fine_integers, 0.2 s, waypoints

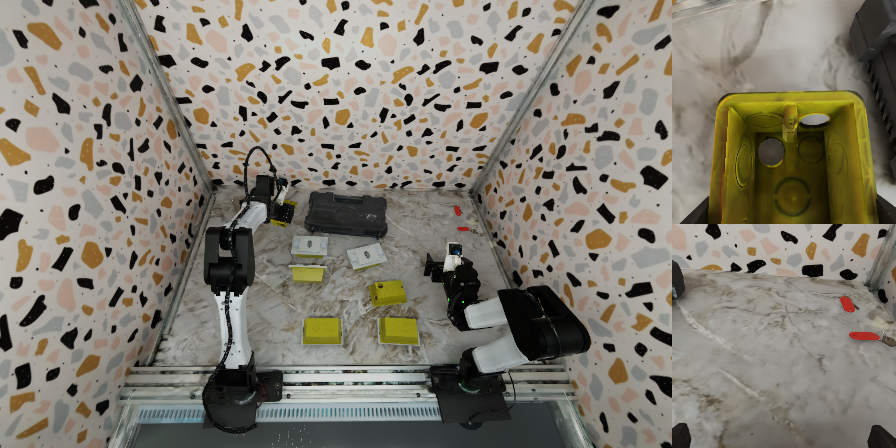R 350 -311 89, 95 -13 -29, -11 -99 9, 95. L 567 241 73, 57 -20 -79, -32 -95 1, 75. Camera -114 93 882, 61 -5 -79, -4 -100 3
34996,-31137,8912,24142,-505,17860,9480,56709,24084,7330,28341,-4614,9562,7512

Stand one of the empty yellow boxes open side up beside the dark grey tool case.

35006,-31137,8930,24137,-508,17868,9480,58554,23674,5894,27677,-5555,10823,6871
